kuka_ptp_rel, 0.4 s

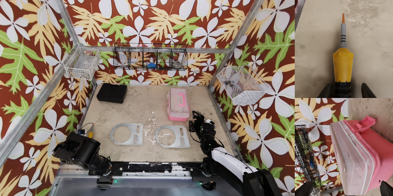R joints 13 50 6 30 7 94, 297 -251 141, 96 11 -25, -25 1 -97, 88. L joints 73 82 19 -10 46 64, 174 464 23, 75 -2 -66, 0 -100 3, 43. Camera -127 65 865, 63 -1 -77, 0 -100 1

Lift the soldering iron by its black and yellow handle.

R: GRIP(87.6)
L: PTP_REL {A1 -0.19, A2 0.26, A3 -0.23, A4 0.85, A5 -0.32, A6 -0.18}
L: GRIP(43.7)
